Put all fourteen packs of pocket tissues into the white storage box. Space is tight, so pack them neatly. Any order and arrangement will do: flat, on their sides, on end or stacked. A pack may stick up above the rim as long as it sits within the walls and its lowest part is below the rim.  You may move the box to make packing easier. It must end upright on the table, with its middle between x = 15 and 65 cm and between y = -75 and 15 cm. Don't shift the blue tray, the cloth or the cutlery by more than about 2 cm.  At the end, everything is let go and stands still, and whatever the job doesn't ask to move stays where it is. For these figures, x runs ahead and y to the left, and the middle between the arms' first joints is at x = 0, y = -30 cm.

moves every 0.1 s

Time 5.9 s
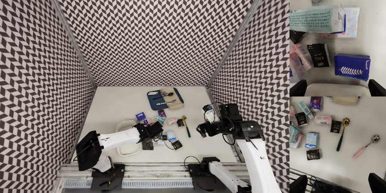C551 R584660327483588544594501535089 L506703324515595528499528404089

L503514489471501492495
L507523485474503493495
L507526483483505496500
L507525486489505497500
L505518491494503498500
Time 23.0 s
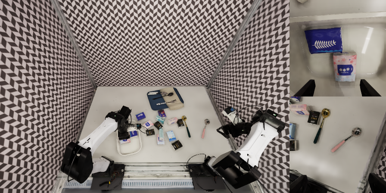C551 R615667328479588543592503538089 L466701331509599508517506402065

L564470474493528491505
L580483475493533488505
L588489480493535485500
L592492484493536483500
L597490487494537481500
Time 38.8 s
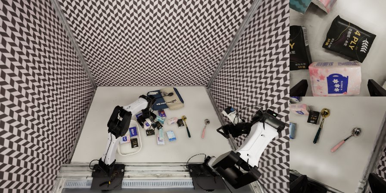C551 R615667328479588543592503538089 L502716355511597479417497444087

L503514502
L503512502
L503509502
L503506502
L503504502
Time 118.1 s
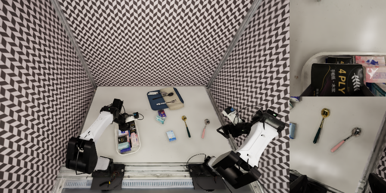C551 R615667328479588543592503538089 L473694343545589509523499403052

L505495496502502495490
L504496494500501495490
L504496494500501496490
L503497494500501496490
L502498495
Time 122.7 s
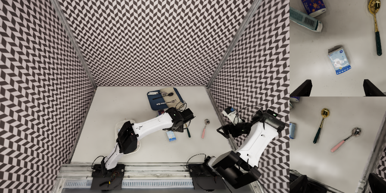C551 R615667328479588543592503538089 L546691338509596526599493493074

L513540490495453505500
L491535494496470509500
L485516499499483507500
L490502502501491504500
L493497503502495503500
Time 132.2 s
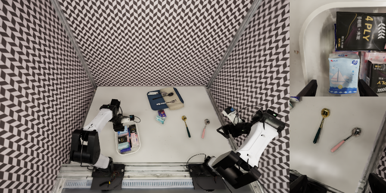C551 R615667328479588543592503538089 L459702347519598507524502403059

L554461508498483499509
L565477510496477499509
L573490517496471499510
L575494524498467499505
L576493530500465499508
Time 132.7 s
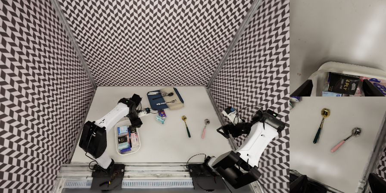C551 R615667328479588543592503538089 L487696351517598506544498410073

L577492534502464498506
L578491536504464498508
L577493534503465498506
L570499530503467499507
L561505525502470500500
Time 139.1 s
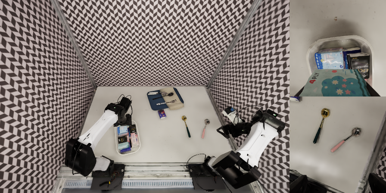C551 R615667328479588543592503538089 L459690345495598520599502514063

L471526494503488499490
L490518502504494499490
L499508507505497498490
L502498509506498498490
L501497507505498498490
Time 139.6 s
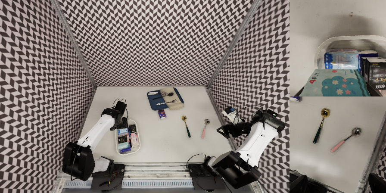C551 R615667328479588543592503538089 L454696343494598520598502520063

L500497504504498499490
L500497503503498499490
L500497502502498499490
L500498501
hold
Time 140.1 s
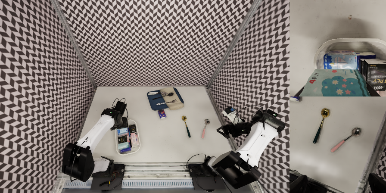C551 R615667328479588543592503538089 L455696344494597522598501521063

hold
hold
hold
hold
L500505500
L500510501
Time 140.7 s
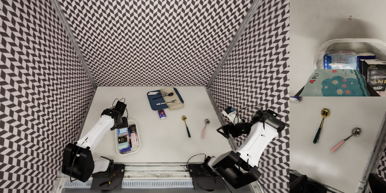C551 R615667328479588543592503538089 L455696344494597522598501522063

L500514501
L501516502
L501514503
L501511504
L501508504
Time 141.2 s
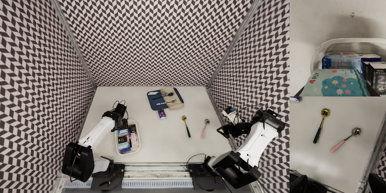C551 R615667328479588543592503538089 L454701344494597522598501522063

L501506504
L501505502
L501504501
L501505500
L501505500
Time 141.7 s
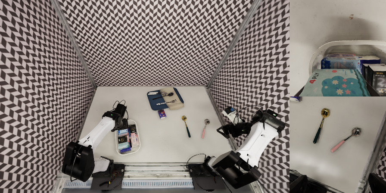C551 R615667328479588543592503538089 L454702344495597523598500522063

L501504500
hold
L500500500500501500524
L500500500500501500524
L500500500500501500516
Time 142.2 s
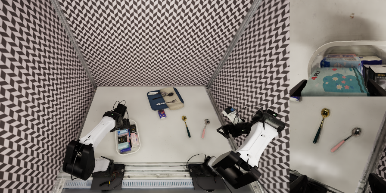C551 R615667328479588543592503538089 L455702344494597522598501522085

hold
hold
hold
L500479499
L500458499
L501446501
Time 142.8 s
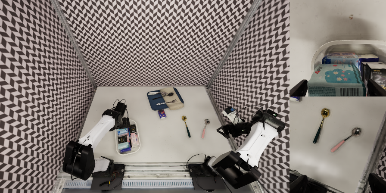C551 R615667328479588543592503538089 L455697346495597523598500522086

L500445499
L514462500500500501500
L529474504501500502500
L553486517504499502500
L567493528508497502500
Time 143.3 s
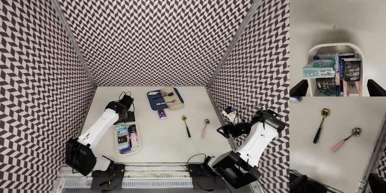C551 R615667328479588543592503538089 L464684349495596527598500518086

L574495536511494503500
L576493543514493502500
L577490547517492501500
L576490547517492501500
L576490545517492501495
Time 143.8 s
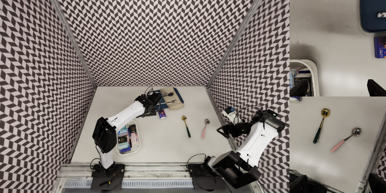C551 R615667328479588543592503538089 L501685366492591540599502517085

L575491544516493501495
L573493541518493500495
L570495539521494498500
L551521527515494501500
L533544519508495504500
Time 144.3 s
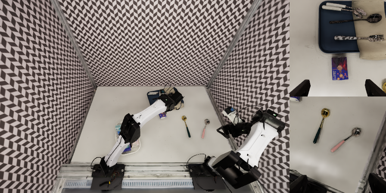C551 R615667328479588543592503538089 L531688381492581558598496519079

L513550512502495506500
L506544509500496505500
L503519506501497502500
L502502506503497499500
L502494506504498498500
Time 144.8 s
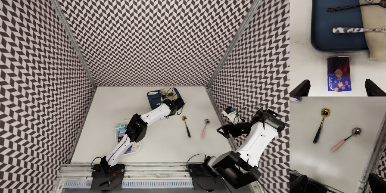C551 R615667328479588543592503538089 L533702382486582555598503521079

L501494505504498498500
L501495504503498499500
L499495503502498500500
L499496502
L499497502
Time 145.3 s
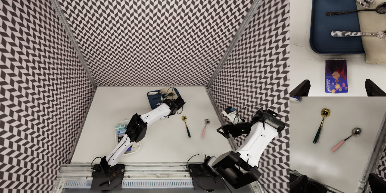C551 R615667328479588543592503538089 L534701383487581558598500522079

hold
hold
L499503499
L500504499
L500504499
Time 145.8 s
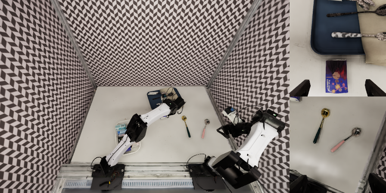C551 R615667328479588543592503538089 L534700383486580558597500523079

L500503499
hold
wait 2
L499518499495499498500
L498536498489498497500
L499545496489498497500
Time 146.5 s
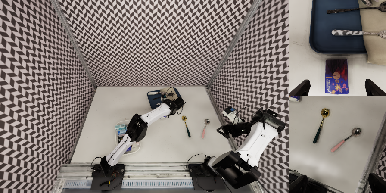C551 R615667328479588543592503538089 L534702383486582556597501523079

L499549496491499498500
L501540496494500498500
L506529498497501496500
L508520500499501495500
L507517499499501496500
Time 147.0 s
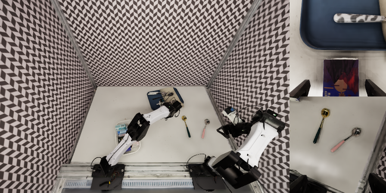C551 R615667328479588543592503538089 L532717383484585550597503525079

L506513499499501497500
L505510498498501497500
L504509498498501498500
L503510497497501498500
L502510496497501498500
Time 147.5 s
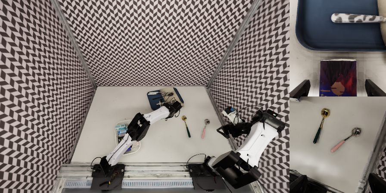C551 R615667328479588543592503538089 L533717383485585551597502525079

L502509496497501499500
L501508497
L502503498
hold
hold
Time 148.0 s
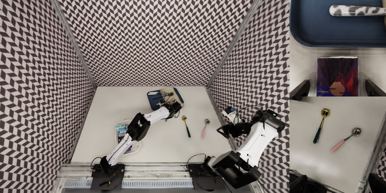C551 R615667328479588543592503538089 L533720382486586549597502524079

L500500500500500500460
L500499501500500500460
L500499501500500500475
L500500500500500500492
L500499500500500500492
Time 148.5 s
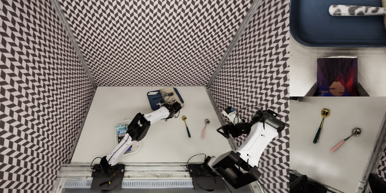C551 R615667328479588543592503538089 L534720382487586549597501524043

L500500500500500500492
L499477500
L499455500
L498436500502501498490
L495430497504502497490
L483430488502506500490
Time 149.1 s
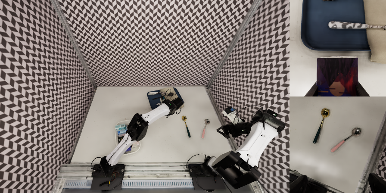C551 R615667328479588543592503538089 L535709383489586550597498524043

L478419485502510500490
L464420475501521500490
L451431466499529502490
L436452457499539502490
L439464459503546497490
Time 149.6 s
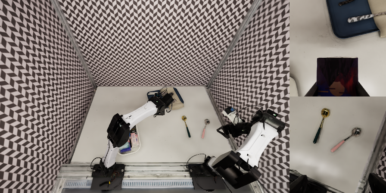C551 R615667328479588543592503538089 L513688368497589546600505496043

L440476456504552494490
L446479458506555492490
L451480458507558492490
L451482455507560492490
L449486451506561493490
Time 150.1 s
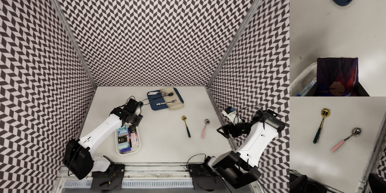C551 R615667328479588543592503538089 L482685350526589537582500443042

L447490445505563495490
L450499440504562496490
L455507437503561496490
L472518446502551495490
L486526456503541494490
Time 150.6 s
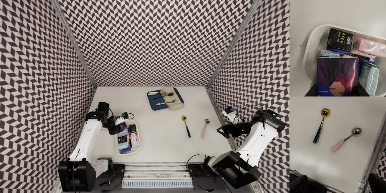C551 R615667328479588543592503538089 L457688334541589518542499409043

L502518470503529493490
L509507483504519494490
L510495493505512494490
L509494495504507495490
L509495495502505495490
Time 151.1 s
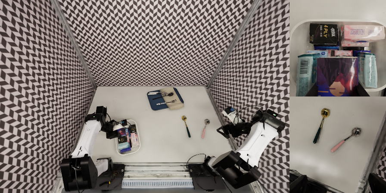C551 R615667328479588543592503538089 L457692330546588511524500403043

L508495495501503495490
L507496495501502496490
L505497496501501497490
L503498497
L501499498
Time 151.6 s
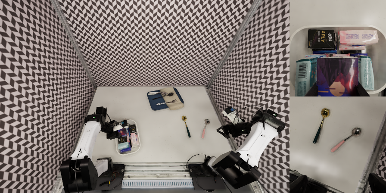C551 R615667328479588543592503538089 L459691329550586511521500402043

hold
hold
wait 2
L499507500500499500490
L499514500
L499522501
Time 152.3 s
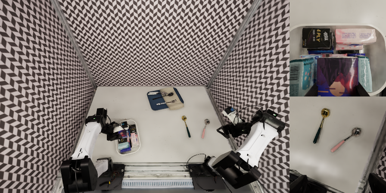C551 R615667328479588543592503538089 L459694326550586509521497402043

L499524505
L499525508503499500490
L498524510504499500490
L498522510503499500490
L498519511504499500490
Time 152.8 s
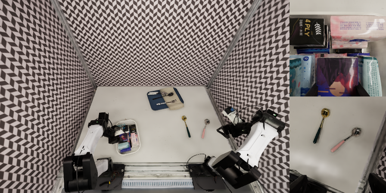C551 R615667328479588543592503538089 L459703325550586508522496402043

L498514511504499500490
L498510510504499500490
L499506509
L499504508
L499503507
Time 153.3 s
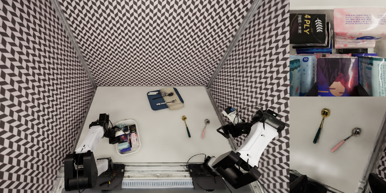C551 R615667328479588543592503538089 L459707327550586510522499402043

L499502506
L499502504
L499502504
L499502503500500500515
L499501502500500500515
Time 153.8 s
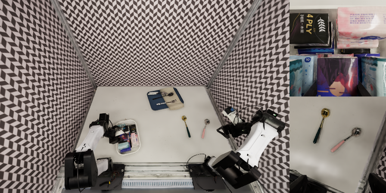C551 R615667328479588543592503538089 L459707327550586511522500402046

L500500502500500500511
L500499501
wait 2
L500474501
L500447501
L500430501
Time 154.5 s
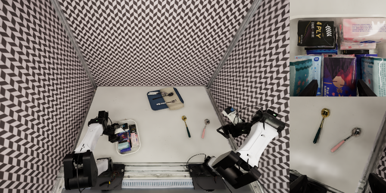C551 R615667328479588543592503538089 L459702329550586511522500402057

L501429495
L502445485494500499500
L502456482492500499500
L502475483492500499500
L501489487493501499500
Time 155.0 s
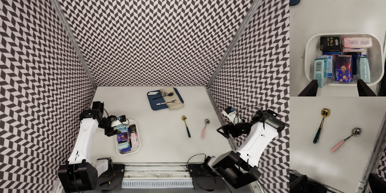C551 R615667328479588543592503538089 L459679331550585515522505403057

L501499489494501500500
L500499493496501500500
L500498496
L500498497
L500498497
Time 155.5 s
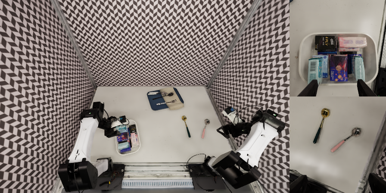C551 R615667328479588543592503538089 L459679329551586511522499402057

L500498498
L499498499
hold
hold
hold
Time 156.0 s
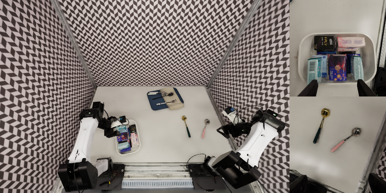C551 R615667328479588543592503538089 L459678328551586510521499402057

hold
hold
hold
hold
hold
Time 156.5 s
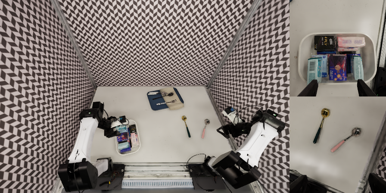C551 R615667328479588543592503538089 L459678328551586510521499402057

hold
hold
hold
hold
hold
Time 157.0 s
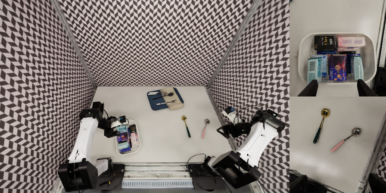C551 R615667328479588543592503538089 L459678328551586510521499402057

done
